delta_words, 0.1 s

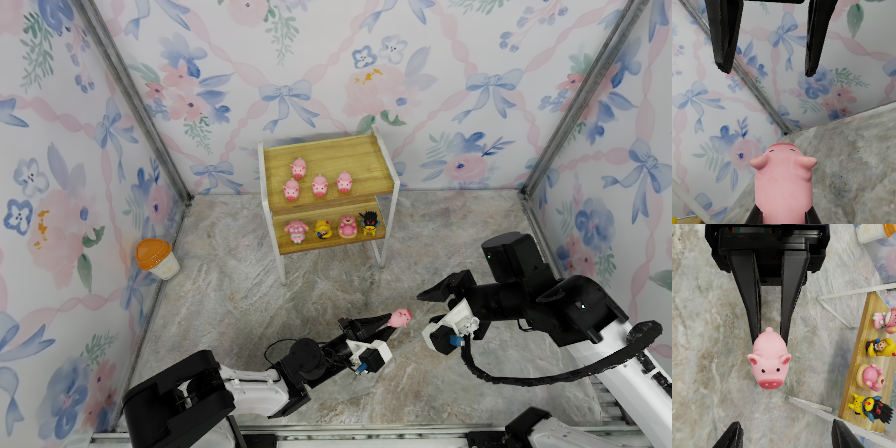R 163 619 279, -67 70 23, -44 -63 64, 47. L 95 690 280, 87 -14 47, 45 61 -65, 21. Camera 907, -1 79 61, 100 2 0

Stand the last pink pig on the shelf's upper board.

R left 2 down 3 near 8 tipnear 2 ccw 2 close 1 L left 1 up 11 near 3 tipaway 2 cw 1 tipright 2 close 4
